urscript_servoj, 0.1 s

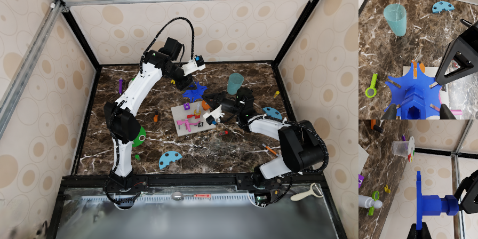R joints 20 87 36 38 -38 -104, 349 -69 197, 51 85 -17, 0 20 98, 6. L joints -28 118 124 -66 31 38, 385 -12 258, 12 -65 -75, -97 -23 4, 49. Camera -150 43 923, 47 1 -88, -2 -100 -2
servoj([0.3537, 1.5116, 0.6346, 0.6550, -0.6714, -1.8142]) # right
rq_move(239) # right
servoj([-0.4950, 2.0659, 2.1673, -1.1515, 0.5332, 0.6638]) # left
rq_move(120) # left

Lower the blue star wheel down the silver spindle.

rq_move(255) # right
servoj([-0.4945, 2.0937, 2.1574, -1.1361, 0.5215, 0.6499]) # left
rq_move(123) # left
